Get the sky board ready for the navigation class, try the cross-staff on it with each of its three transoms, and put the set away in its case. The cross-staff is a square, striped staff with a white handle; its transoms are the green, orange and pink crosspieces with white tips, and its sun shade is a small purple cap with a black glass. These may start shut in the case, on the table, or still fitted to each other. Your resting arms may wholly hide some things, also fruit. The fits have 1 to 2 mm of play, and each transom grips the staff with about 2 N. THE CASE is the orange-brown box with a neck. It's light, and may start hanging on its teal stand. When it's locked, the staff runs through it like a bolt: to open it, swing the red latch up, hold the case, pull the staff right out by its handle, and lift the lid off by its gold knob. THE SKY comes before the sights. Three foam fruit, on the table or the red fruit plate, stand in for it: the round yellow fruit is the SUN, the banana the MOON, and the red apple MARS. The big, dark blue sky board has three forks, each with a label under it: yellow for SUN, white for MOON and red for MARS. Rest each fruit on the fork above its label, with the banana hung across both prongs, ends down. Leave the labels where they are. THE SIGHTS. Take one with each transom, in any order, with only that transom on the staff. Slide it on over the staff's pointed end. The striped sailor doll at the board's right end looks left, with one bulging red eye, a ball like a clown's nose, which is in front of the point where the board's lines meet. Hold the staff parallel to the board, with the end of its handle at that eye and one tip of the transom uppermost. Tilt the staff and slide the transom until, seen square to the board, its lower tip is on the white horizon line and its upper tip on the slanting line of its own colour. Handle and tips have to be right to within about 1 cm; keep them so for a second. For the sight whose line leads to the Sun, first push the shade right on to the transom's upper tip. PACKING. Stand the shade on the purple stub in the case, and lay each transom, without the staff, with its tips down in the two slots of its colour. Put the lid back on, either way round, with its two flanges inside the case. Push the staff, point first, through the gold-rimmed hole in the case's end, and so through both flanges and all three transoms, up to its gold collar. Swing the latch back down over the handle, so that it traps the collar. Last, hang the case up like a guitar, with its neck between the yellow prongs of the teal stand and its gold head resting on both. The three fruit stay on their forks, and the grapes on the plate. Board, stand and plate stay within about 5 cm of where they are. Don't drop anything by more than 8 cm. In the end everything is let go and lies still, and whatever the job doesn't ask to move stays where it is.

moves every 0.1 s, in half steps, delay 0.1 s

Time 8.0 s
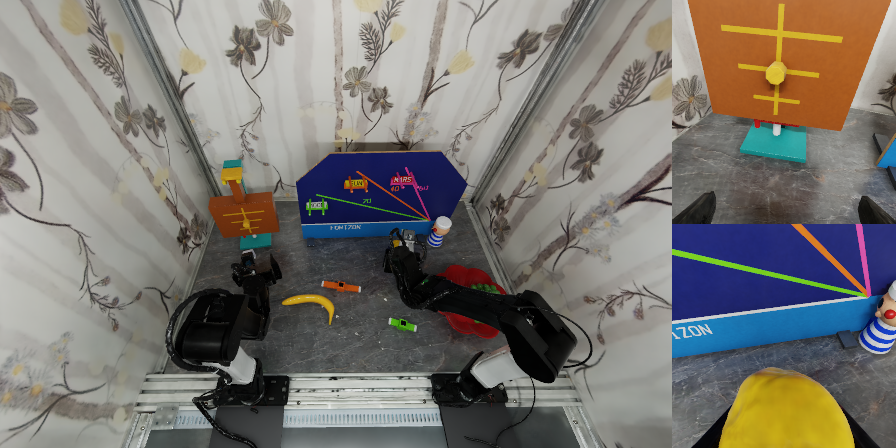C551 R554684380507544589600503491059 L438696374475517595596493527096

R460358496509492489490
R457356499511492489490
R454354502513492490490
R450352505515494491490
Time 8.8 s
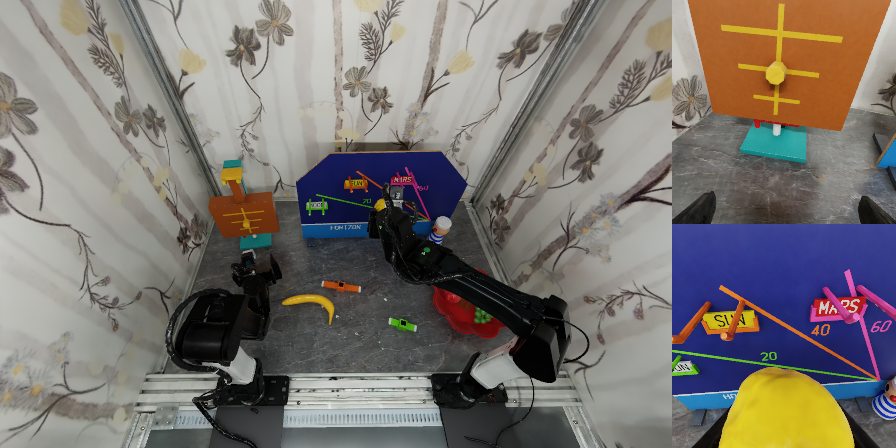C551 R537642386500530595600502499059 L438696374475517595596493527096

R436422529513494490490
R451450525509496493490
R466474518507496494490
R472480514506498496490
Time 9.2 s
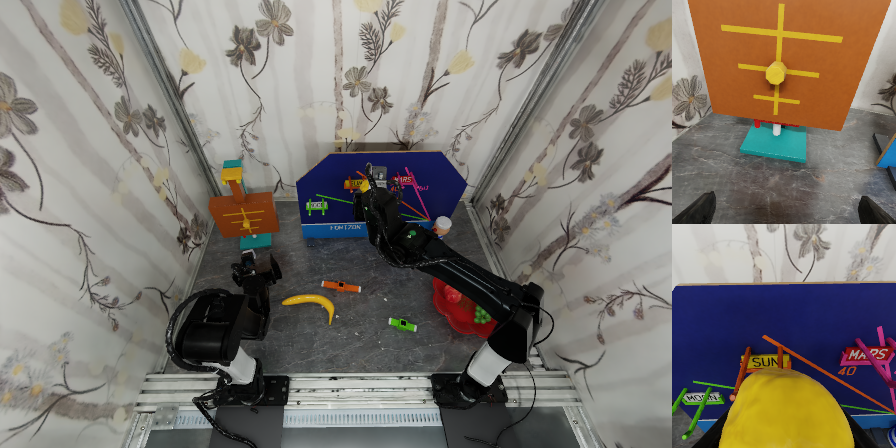C551 R527632392497524597600500503059 L438696374475517595596493527096

R475474513507498499490
R478464510508498501490
R482462507509498504490
R482462507509498504490
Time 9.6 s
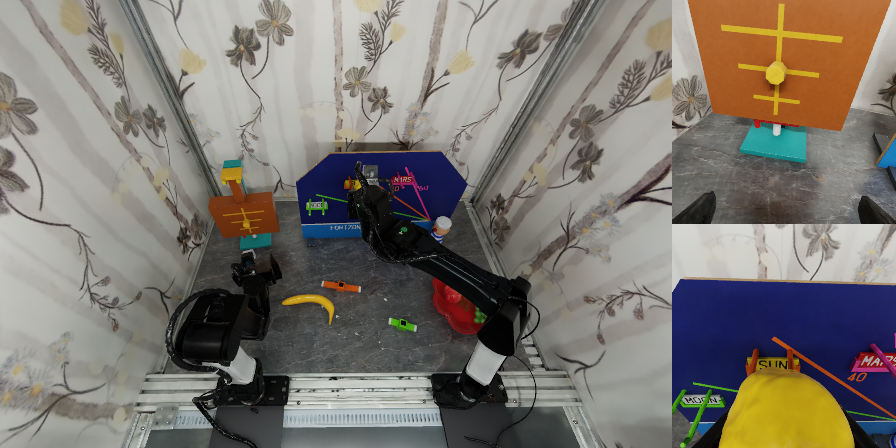C551 R523632395497524597600496504059 L438696374475517595596493527096

R482464507509498504490
R479466509509498504490
R483466504508498506490
R488466502508498506490
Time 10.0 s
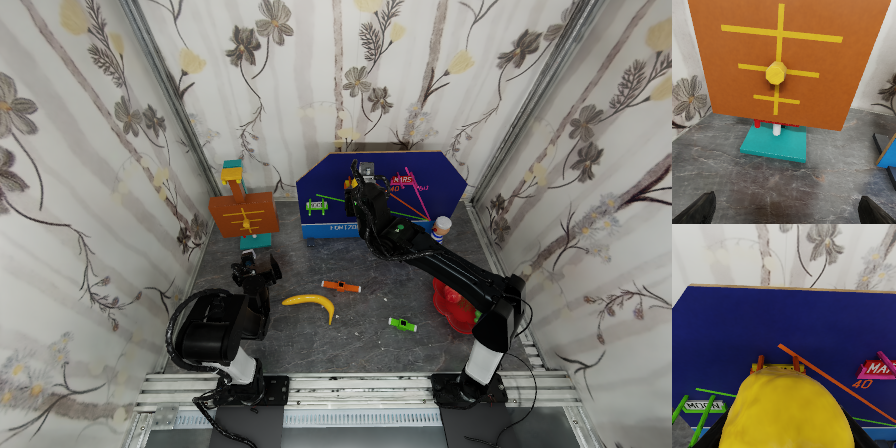C551 R521632396497523597600495504059 L438696374475517595596493527096

R492466499508498506490
R493466497508498506490
R493466497508498508490
R493468497508498508490
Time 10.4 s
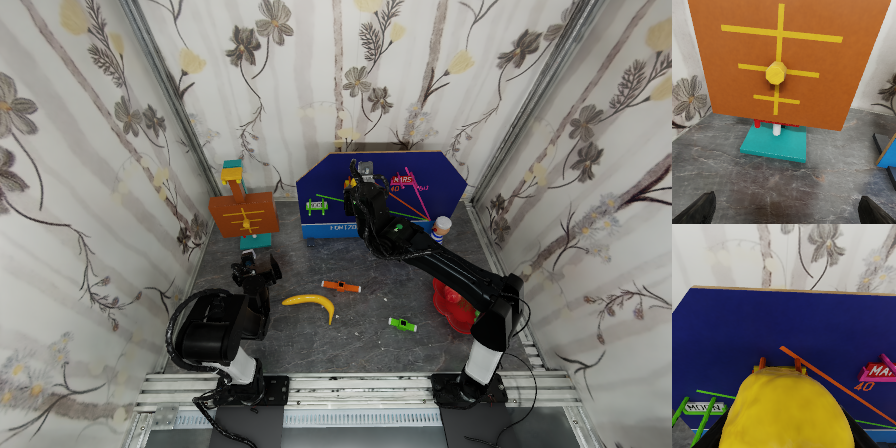C551 R521631397497522597600495504059 L438696374475517595596493527096

R493472497507498505490
R494480498505498504490
R495490496
R497498497
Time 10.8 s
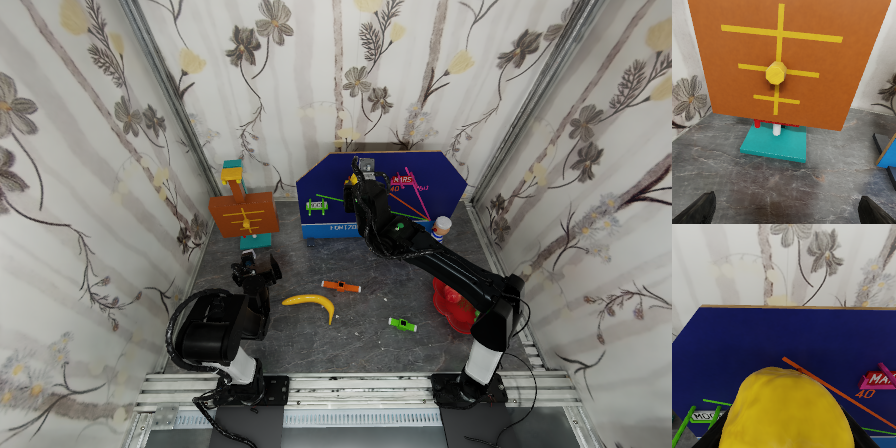C551 R520628397496519598600498504059 L438696374475517595596493527096

hold
hold
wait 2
R499506528
R499510549501500503490
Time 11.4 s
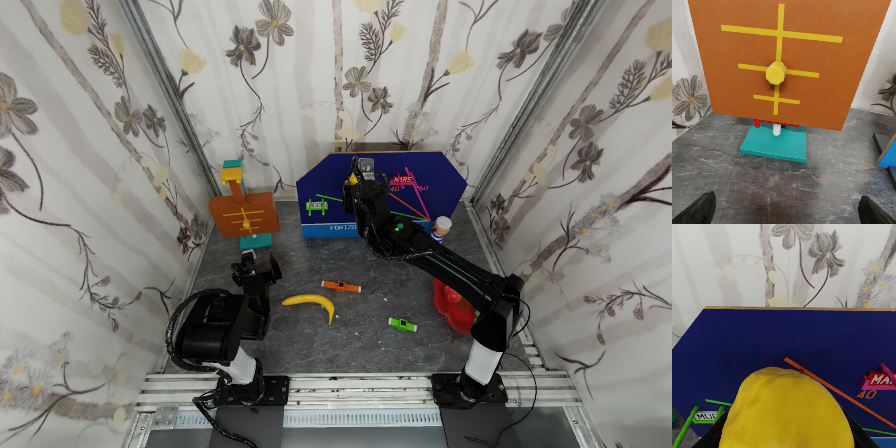C551 R520628396496519598600498505059 L438696374475517595596493527096

R496510555
R500520556498498504490
R501518550
R497512544500496504490
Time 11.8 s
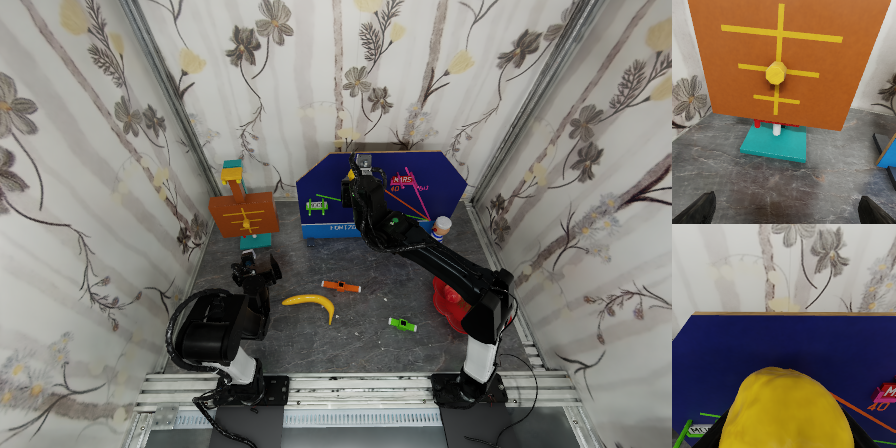C551 R519630404496519598600499505059 L438696374475517595596493527096

R497508538502496505490
R497508527
R500510522
R500510520
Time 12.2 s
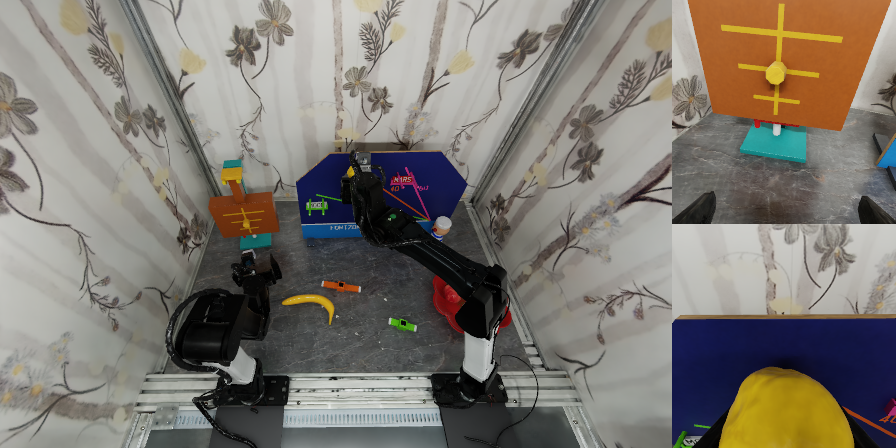C551 R518631407494518598600501506059 L438696374475517595596493527096

R500516520
R502524520
R501530522
R503532519
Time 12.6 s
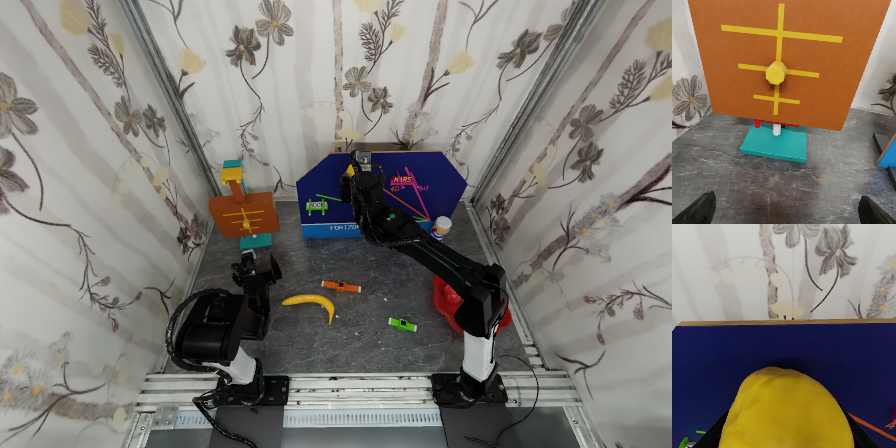C551 R518631409494516598600502506059 L438696374475517595596493527096

R502532516
R503532514
R504530512495500496490
R504530512495500496490
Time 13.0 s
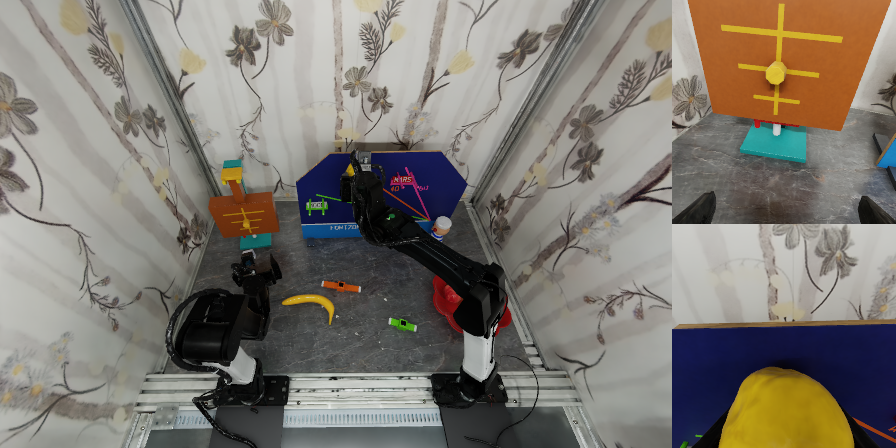C551 R518631409493516599600503506059 L438696374475517595596493527096

R504530512495500496490
R502528512
R501520507
R499508502
R498506499
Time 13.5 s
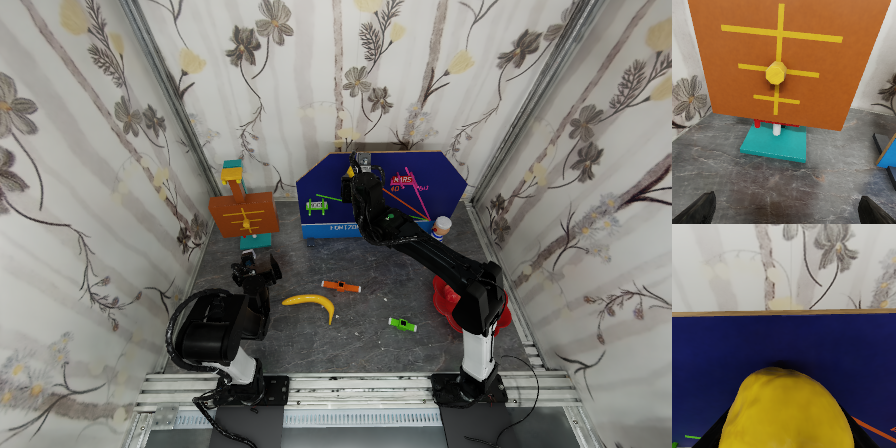C551 R519634411494517598600502505059 L438696374475517595596493527096

R498506499
R498506499
R498506499
R499504497
R499504497
R500504500
R500504500
R500504500
R500504500
R500504500
R500504500
R500504500
R500504500
R500504500
hold
R500504500
R500504500498500499514
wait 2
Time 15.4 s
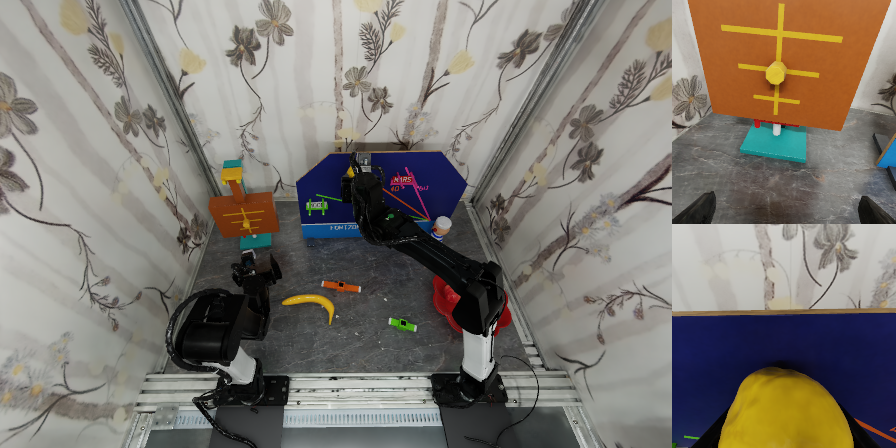C551 R519635411495519598600501505071 L438696374475517595596493527096

R500496500501500503489
R503486499503500503489
R503482499505500504494
R501482498505500504500
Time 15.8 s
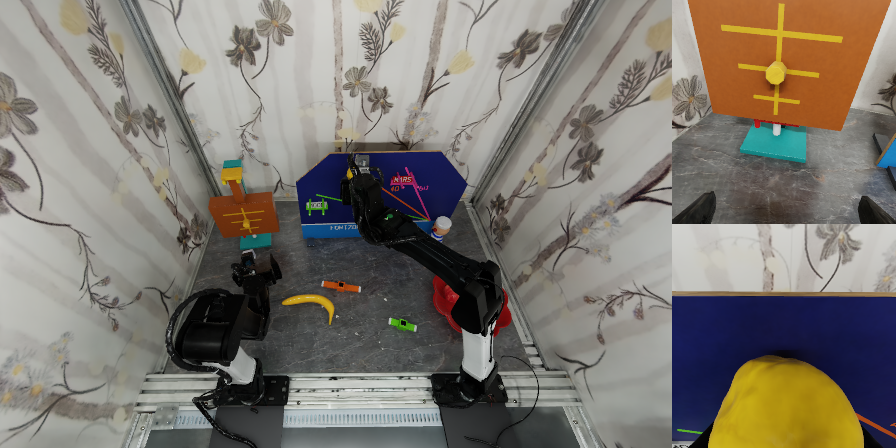C551 R519637411495520598600499505061 L438696374475517595596493527096

R501482498505500504500
R501484498505500504500
R501484498505500504517
R501484498505500504516
R503486499503500503509
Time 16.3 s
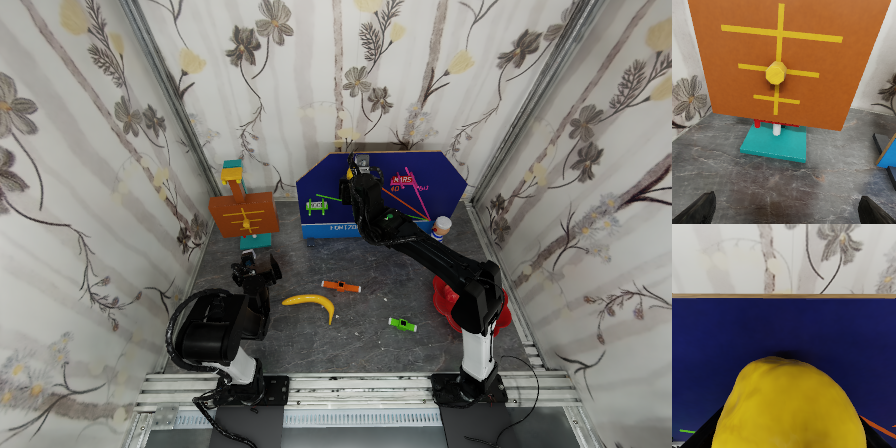C551 R519636411494519598600500506073 L438696374475517595596493527096

R503490497
R503490497
R503492497
R503492497
R503492497
R505484467
R506476440
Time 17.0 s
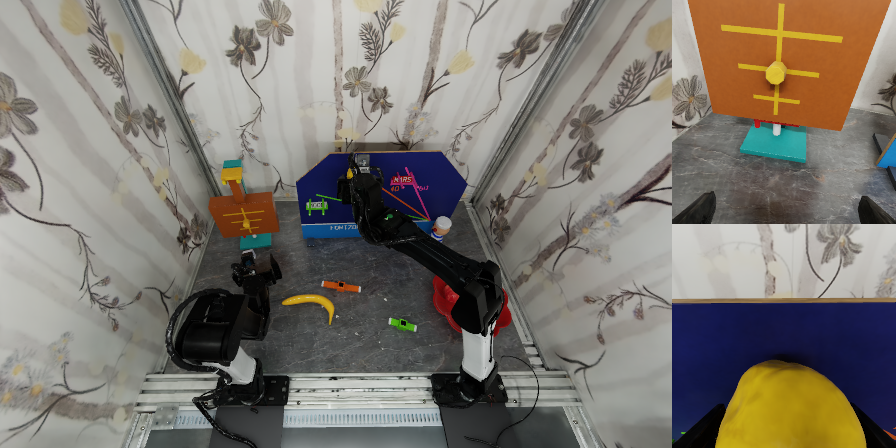C551 R519636411494519598600500506078 L438696374475517595596493527096

R508470425
R508464414
R513474412500502500500
R519490430
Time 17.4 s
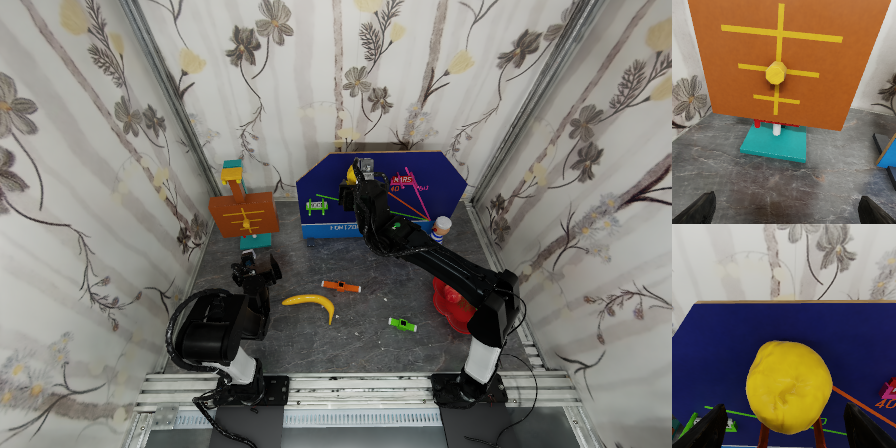C551 R519630398491517598600502509078 L438696374475517595596493527096

R534516445488500493500
R551544456479496487500
R559564462475492483500
R560572465474486480500
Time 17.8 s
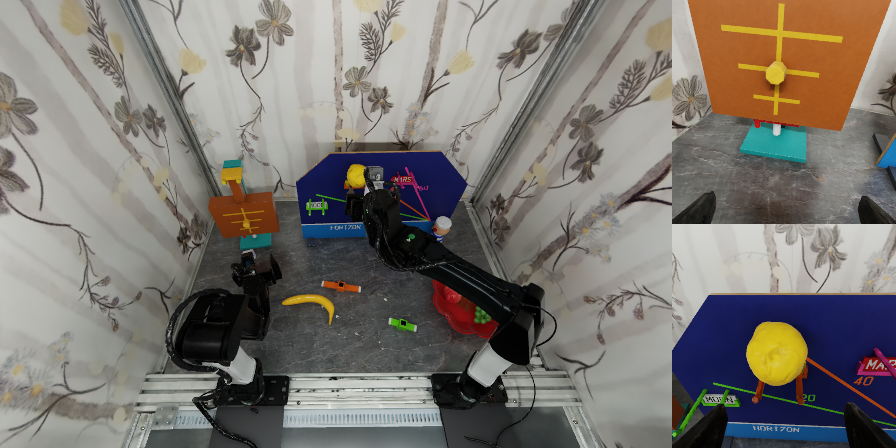C551 R525631388489522597599500511078 L438696374475517595596493527096

R564574471471484481500
R562580472469480481500
R542566478475482483500
R539568475474480480500
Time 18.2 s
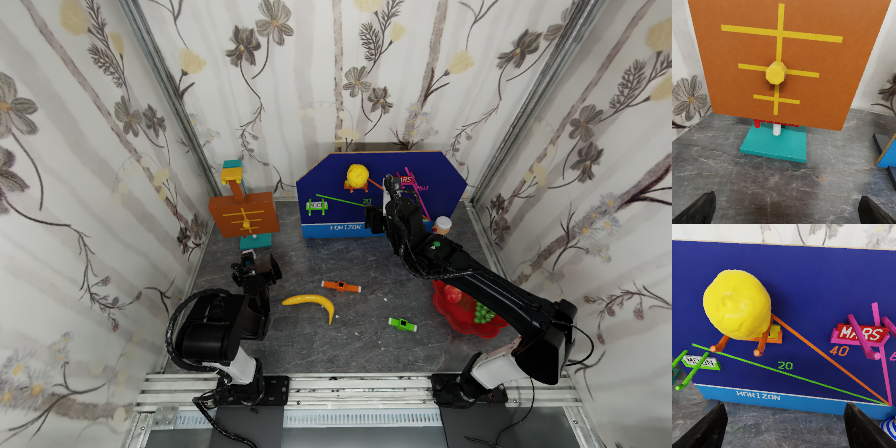C551 R536638385485532594599497516078 L438696374475517595596493527096

R542574472474478480500
R554582469470476479500
R544568473474482480500
R540564471473480482500
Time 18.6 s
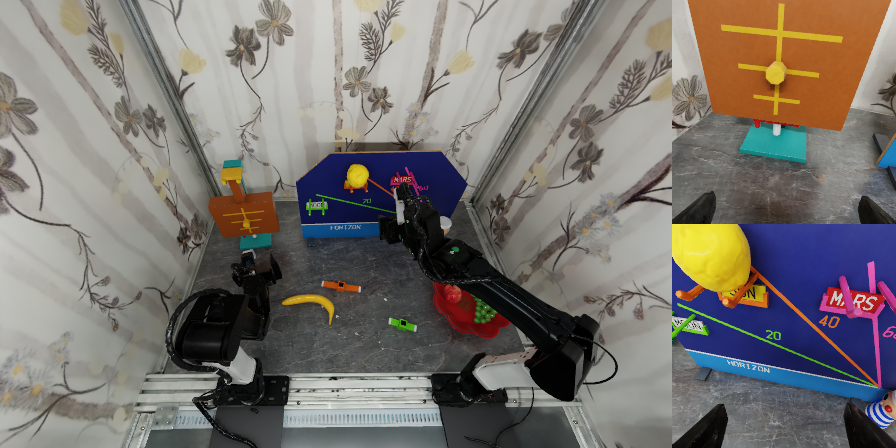C551 R545646381480542589597494524078 L438696374475517595596493527096

R541572469471478481500
R552586463468474478500
R545572471474480480500
R542570468473478482500
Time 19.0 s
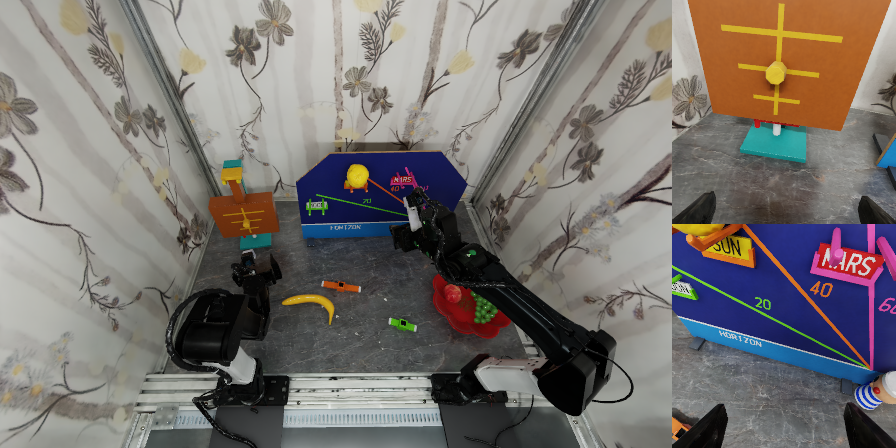C551 R556654377478553582594490532078 L438696374475517595596493527096

R541572465471474481500
R552582459467472480500
R544570467472478484500
R540572462470476483500
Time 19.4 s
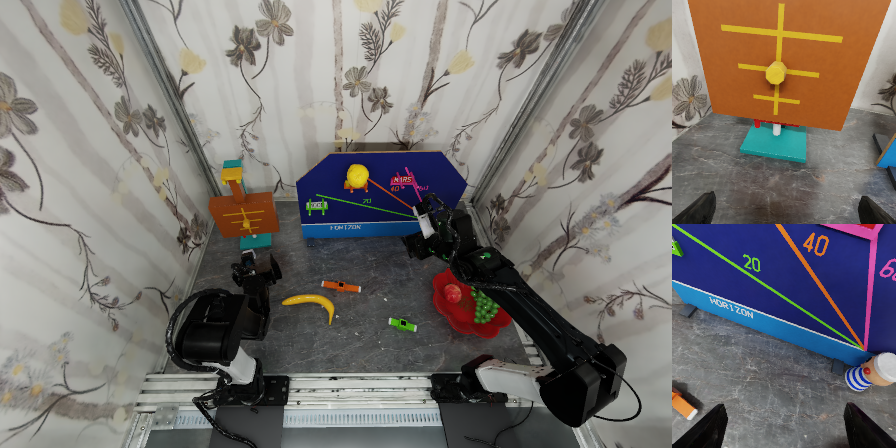C551 R563660374475561575591488539078 L438696374475517595596493527096

R541574459470474483500
R552580454467472482500
R543570459469476485500
R539570458469474487500
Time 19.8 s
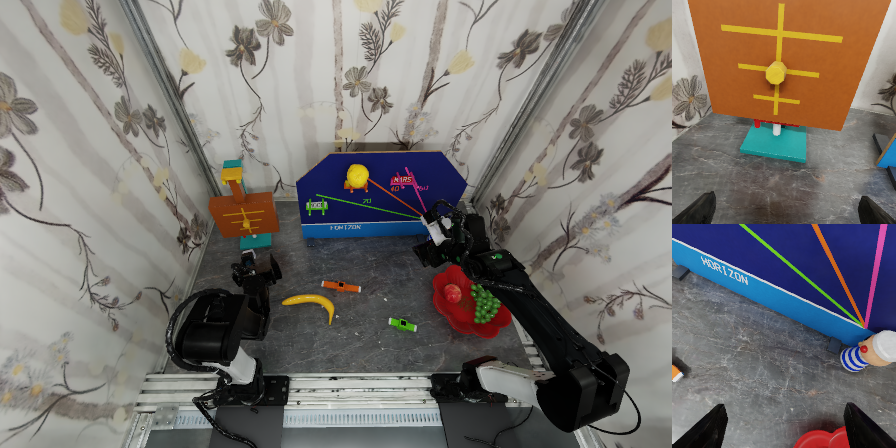C551 R572668371474570567587487547078 L438696374475517595596493527096

R541574454467472486500
R550584447463470485500
R539574453466476488500
R535578452466474488500
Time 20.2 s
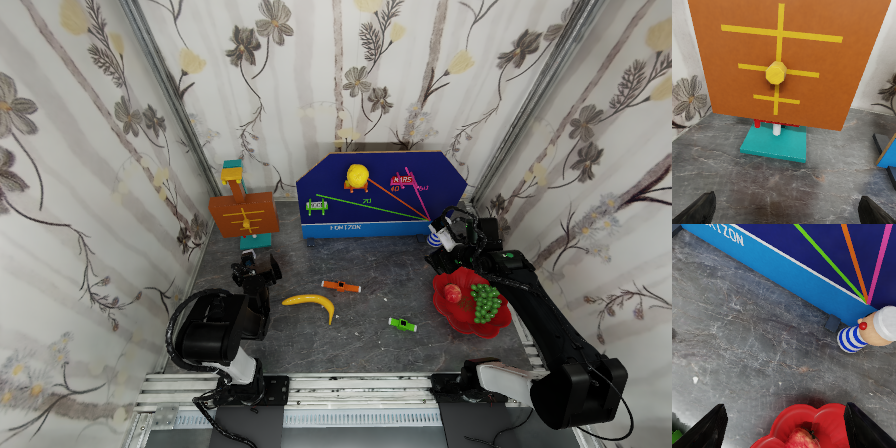C551 R583675366475578558582486555078 L438696374475517595596493527096

R540582452463472489500
R550590447460470487500
R540578452463476491500
R535576447462474493500
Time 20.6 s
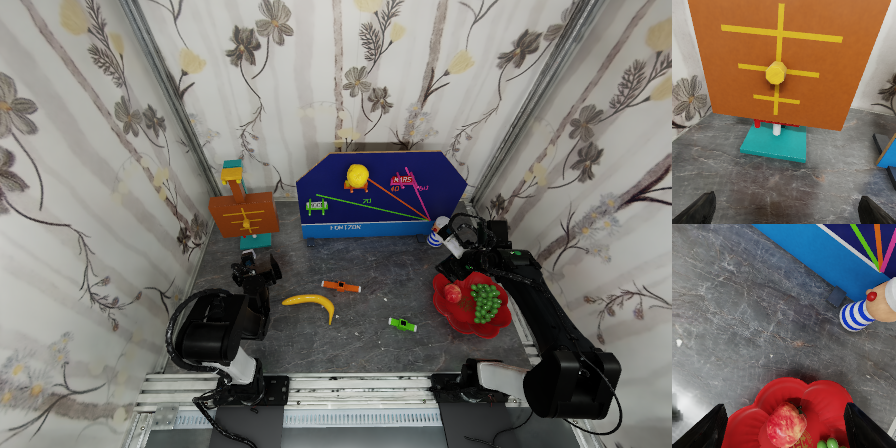C551 R592683363477585547577486563078 L438696374475517595596493527096

R537576444462472493500
R544582441458472491500
R537572444461476495500
R528566444462476497500
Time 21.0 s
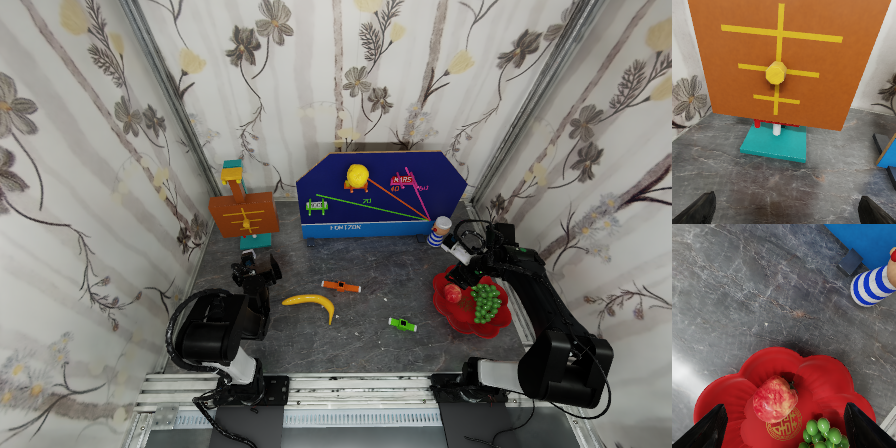C551 R600690359479591536570488570078 L438696374475517595596493527096

R522558447466478499500
R522556448466482499500
R518550451468484499500
R514546452470486500500
